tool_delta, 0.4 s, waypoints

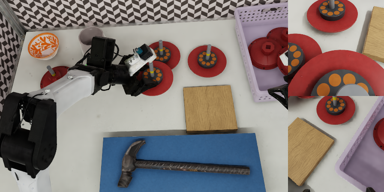R 286 677 369, -46 68 57, 80 4 60, 54. L -56 766 473, 76 59 27, 35 -2 -94, 64. Camera 847, -8 88 47, 100 10 0

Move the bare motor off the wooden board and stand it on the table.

R494425486527504477501 L519455445517513503459
